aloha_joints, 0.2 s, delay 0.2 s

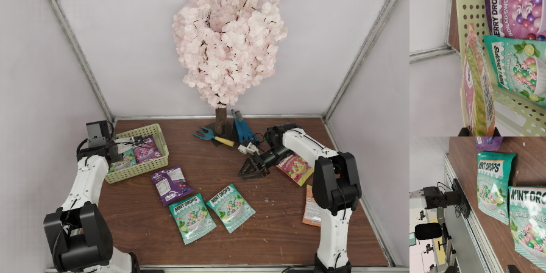R joints 14 120 97 -83 -62 -21, 314 -70 151, -35 82 -44, 20 -40 -90, 40. L joints 13 87 70 -27 -2 85, 423 416 195, 69 21 -70, -65 -25 -71, 15. Camera -112 52 882, 64 2 -76, 0 -100 -2
[0.231, 1.522, 1.227, -0.468, -0.040, 1.489, 0.17, 0.248, 2.101, 1.689, -1.442, -1.082, -0.358, 0.43]

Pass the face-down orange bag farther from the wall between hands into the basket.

[0.236, 1.501, 1.197, -0.365, -0.113, 1.540, 0.00, 0.246, 2.108, 1.701, -1.477, -1.095, -0.351, 0.44]
